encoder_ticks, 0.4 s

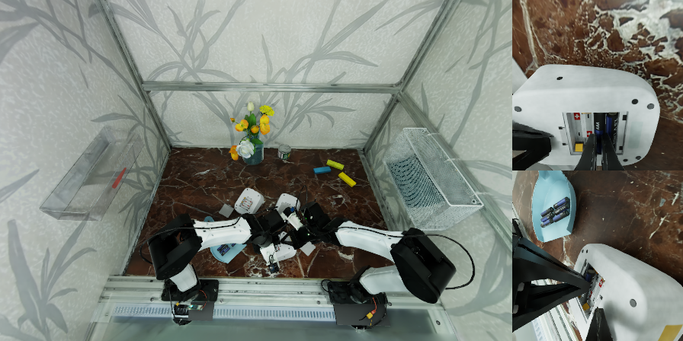R joints 38 80 32 -10 -35 16, 170 -46 63, -1 71 -70, 54 -58 -61, 0. L joints -59 93 53 -30 4 103, 158 5 47, 9 -32 -94, -26 91 -33, 6. Camera -131 60 892, 62 1 -78, 1 -100 0
2482,2958,2415,1933,1651,2228,0,1381,3108,2653,1701,2092,3225,6

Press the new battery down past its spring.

2482,2964,2410,1910,1679,2232,0,1380,3118,2656,1701,2088,3224,6
